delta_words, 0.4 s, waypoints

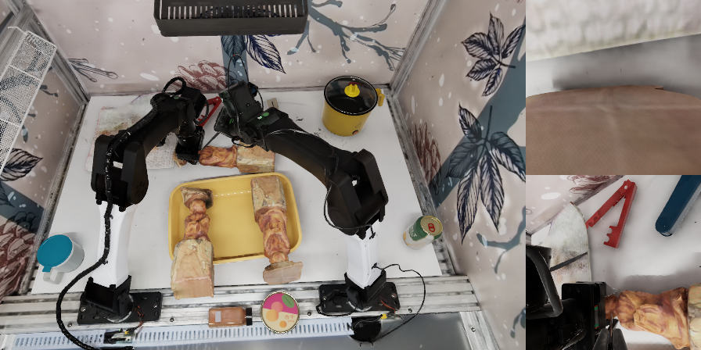R -99 698 566, -44 69 58, 81 58 -7, 1. L -213 852 572, 1 100 8, 9 -8 99, 52. Camera 883, 1 86 50, 100 -1 0

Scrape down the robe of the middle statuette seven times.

R right 7 down 25 away 4 tipaway 1 tipleft 1 close 1 L right 0 close 40
